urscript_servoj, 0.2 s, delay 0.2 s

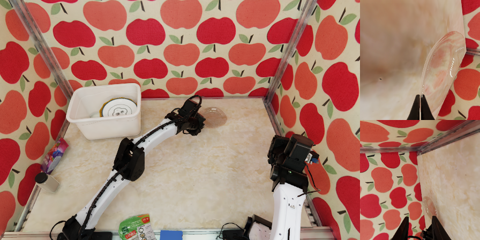R joints -28 48 39 -19 -12 84, 288 -413 220, 86 -22 -46, -45 11 -89, 32. L joints -41 159 149 -34 7 -84, 505 -168 51, 45 -56 -70, 45 -54 72, 3. Camera -140 -54 858, 64 0 -76, -1 -100 -1
servoj([-0.4827, 0.8347, 0.6810, -0.3359, -0.2114, 1.4638]) # right
rq_move(167) # right
servoj([-0.7216, 2.7734, 2.5923, -0.5918, 0.1218, -1.4619]) # left
rq_move(246) # left

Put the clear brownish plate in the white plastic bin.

rq_move(166) # right
servoj([-0.7226, 2.7256, 2.6018, -0.6397, 0.1264, -1.4555]) # left
rq_move(255) # left
